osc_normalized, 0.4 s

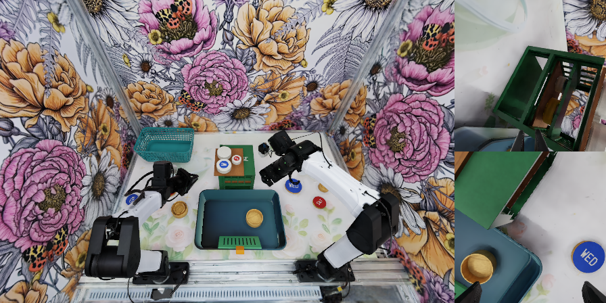R 314 -129 197, 30 17 -94, 56 -83 3, 87. L 348 194 131, 60 -59 -54, 41 -36 84, 10. Camera -133 47 886, 64 1 -77, -1 -100 -2

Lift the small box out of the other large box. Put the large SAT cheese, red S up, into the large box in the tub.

[0.049, 0.258, 0.140, 0.057, -0.084, -0.062, -0.88, -0.088, 0.071, -0.050, 0.180, 0.130, -0.001, 0.79]
